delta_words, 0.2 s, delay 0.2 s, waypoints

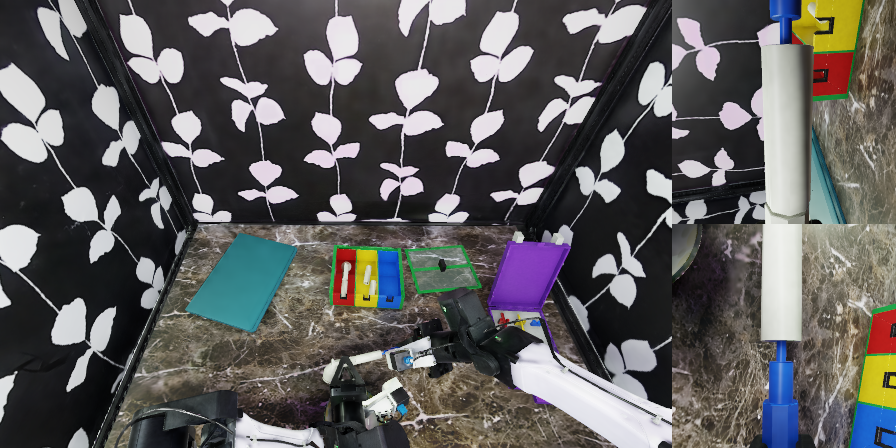R 136 710 312, -62 73 28, -19 -49 85, 14. L 10 707 276, -5 17 98, 0 99 -17, 17. Camera 836, -1 72 70, 100 1 0

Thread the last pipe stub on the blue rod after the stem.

R down 2 near 2 tipaway 0 close 14 L tipright 1 open 19
